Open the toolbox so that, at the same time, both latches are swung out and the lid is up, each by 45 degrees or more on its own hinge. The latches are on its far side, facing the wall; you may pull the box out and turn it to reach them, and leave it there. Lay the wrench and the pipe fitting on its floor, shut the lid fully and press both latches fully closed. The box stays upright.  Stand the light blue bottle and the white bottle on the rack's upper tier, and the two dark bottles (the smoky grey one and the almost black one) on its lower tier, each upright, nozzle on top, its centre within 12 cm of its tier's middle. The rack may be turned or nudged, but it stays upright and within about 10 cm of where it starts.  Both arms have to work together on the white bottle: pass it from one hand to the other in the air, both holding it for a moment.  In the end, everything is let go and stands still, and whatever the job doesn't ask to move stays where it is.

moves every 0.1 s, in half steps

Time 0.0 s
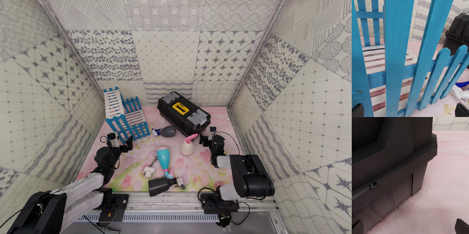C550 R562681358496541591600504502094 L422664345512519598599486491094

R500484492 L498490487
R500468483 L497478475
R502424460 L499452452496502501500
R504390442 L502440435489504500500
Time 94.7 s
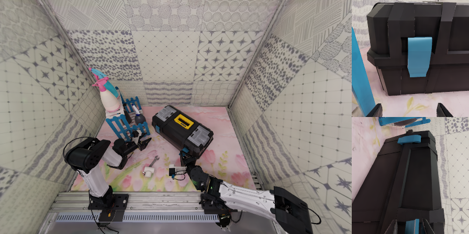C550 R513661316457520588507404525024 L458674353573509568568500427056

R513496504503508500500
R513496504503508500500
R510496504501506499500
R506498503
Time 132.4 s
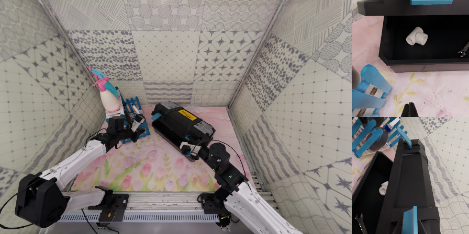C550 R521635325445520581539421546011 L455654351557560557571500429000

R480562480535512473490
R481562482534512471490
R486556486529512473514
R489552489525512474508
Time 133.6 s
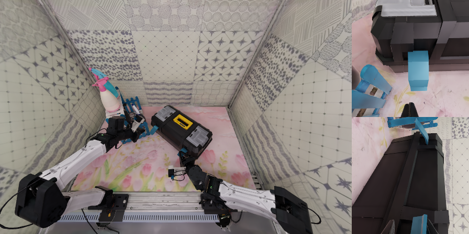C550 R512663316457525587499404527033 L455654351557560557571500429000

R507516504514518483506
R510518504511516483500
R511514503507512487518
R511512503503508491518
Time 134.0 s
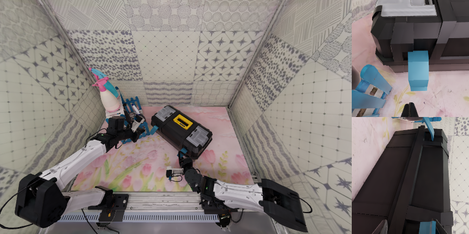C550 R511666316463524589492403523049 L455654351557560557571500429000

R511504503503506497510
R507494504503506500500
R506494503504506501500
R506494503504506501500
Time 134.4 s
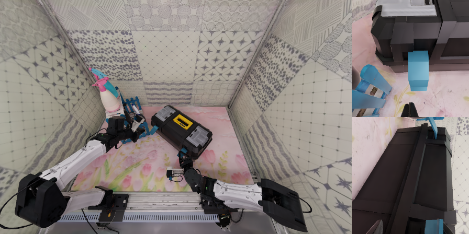C550 R512667316464525590491403523054 L455654351557560557571500429000

R506494503504506501500
R503494503
R501494501
R499494501
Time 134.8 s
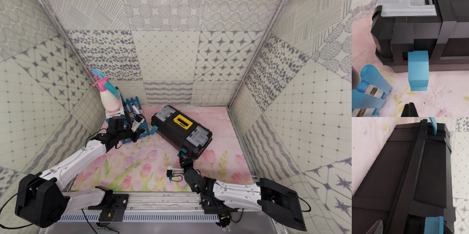C550 R513667316466524591491403522054 L455654351557560557571500429000

R497496500
hold
hold
hold
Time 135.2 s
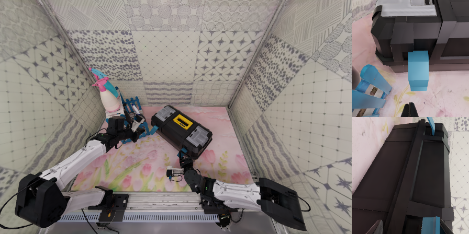C550 R513666316466523591492403522054 L455654351557560557571500429000

hold
R500498492 L509504503497498500500
R504498484 L517508505
R509494465 L536518515496496501500
R518492450 L553526523497492503500
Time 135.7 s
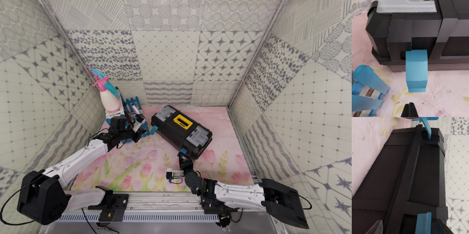C550 R512664312463521590493402520054 L457657351556561555571499429000

R526488442494502497500 L551532530501492501500
R537488442494504494500 L539536532503490500500
R545470451496498490540 L522536535511488494500
R546450458497492489540 L519544529515490490500
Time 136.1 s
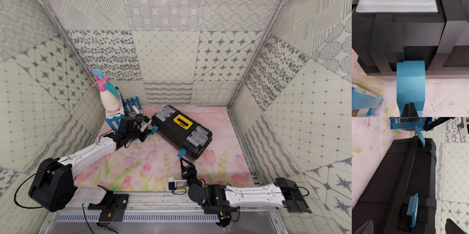C550 R514659301456521587494402521083 L463663355556561557572499430000

R550434465497486489521 L520548525520494483500
R549432464500480486500 L524544529525496477500
R543444467501480482500 L532528536534496471500
R541458473501482479500 L536520538536498468500
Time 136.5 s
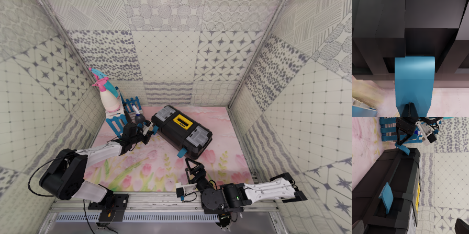C550 R518645295445520581494402520093 L466673358559550563573499432000

R534474483501490482500 L537506539535498470500
R531482491500494486500 L540492539532498473500
R525494500500500492500 L539478532527500478500
R521496504500502494500 L534472525521500481500
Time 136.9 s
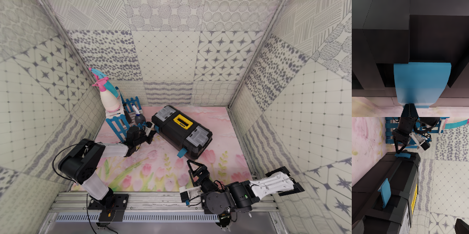C550 R521643292442523578486403519093 L470677364563538568574500432000

R517494505 L526468517517500486500
R514492505 L523470511514500489500
R511488506 L520470508511500491500
R510488504 L518470507511500491500
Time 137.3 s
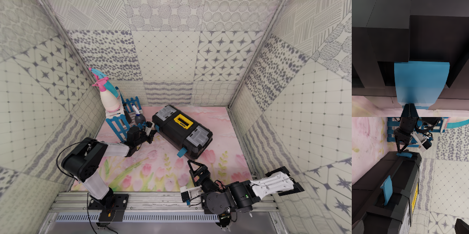C550 R522643292442524578485403518093 L470677365563536569574499433000

R507490504 L513472498510502493500
R506494503 L504472490510502493500
R504498501 L484472468510502493500
L467474445508502494500
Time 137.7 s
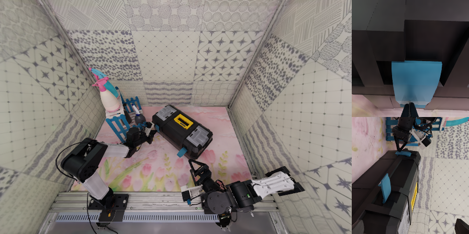C550 R522642293443524578486403519093 L470676364564534569574499432000

L494468432490502496500
L529456436476500499500
L566454436459498502500
L588468427444496509500
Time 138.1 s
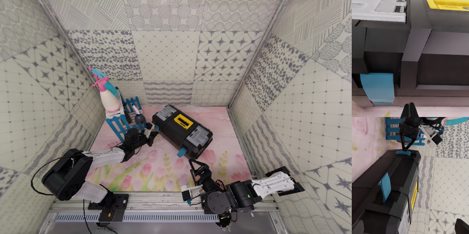C550 R523642293443524579486403519093 L478664353569534564570493429000

L588482418437490519500
L578498411431484528500
L571500399438482538500
L564496395447480543500
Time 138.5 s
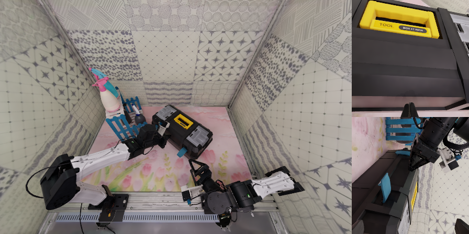C550 R523642293443524579486403519093 L500653339568551552568480430000

L557502388462482553500
L551516385472484563500
L528546396484488565500
L507558415492490565500
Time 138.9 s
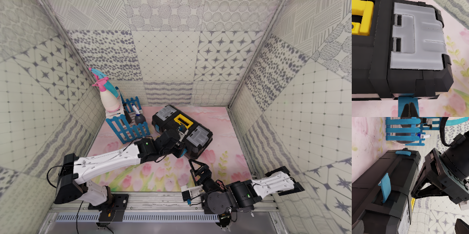C550 R523642293443524579486403519093 L517647320559567545570486430000

L473578454499488550500
L457584484505486532500
L452584501513486515500
L462578505520488500500
